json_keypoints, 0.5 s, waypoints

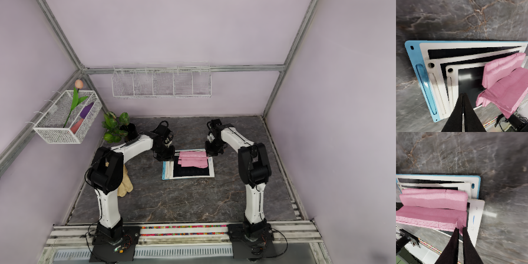R 380 -131 64, 0 35 -93, 5 -93 -35, 8. L 365 76 49, 5 -36 -93, 4 -93 36, 0. Camera -112 -61 874, 64 -1 -77, -2 -100 0
{"right": {"points": [379.8, -173.6, 176.3, 379.2, -118.0, 69.0, 380.5, -144.1, 59.1]}, "left": {"points": [359.2, 119.0, 160.9, 365.6, 66.8, 52.6, 364.9, 85.5, 45.4]}}

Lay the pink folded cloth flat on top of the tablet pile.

{"right": {"points": [377.8, -172.4, 147.6, 372.3, -122.7, 38.1, 373.5, -141.8, 31.2]}, "left": {"points": [357.8, 122.0, 145.9, 359.2, 71.2, 36.8, 357.9, 89.9, 29.9]}}
